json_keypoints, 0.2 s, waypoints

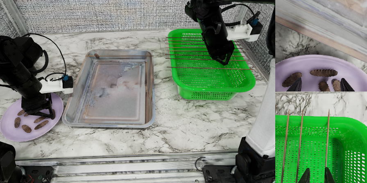R 341 -319 133, 2 -52 -85, -100 2 -3, 19. L 214 268 42, 5 -11 -99, -92 -38 0, 55. Camera -124 -39 500, 66 2 -75, 0 -100 -2
{"right": {"points": [339.3, -256.2, 235.7, 360.9, -319.3, 134.0, 321.5, -318.6, 132.8]}, "left": {"points": [208.1, 281.4, 161.1, 179.3, 254.1, 41.8, 248.5, 282.8, 42.1]}}

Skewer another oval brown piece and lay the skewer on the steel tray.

{"right": {"points": [332.7, -265.1, 232.3, 344.7, -331.3, 131.0, 306.0, -328.1, 131.8]}, "left": {"points": [207.2, 279.3, 153.9, 175.8, 251.3, 35.5, 244.7, 280.3, 33.9]}}
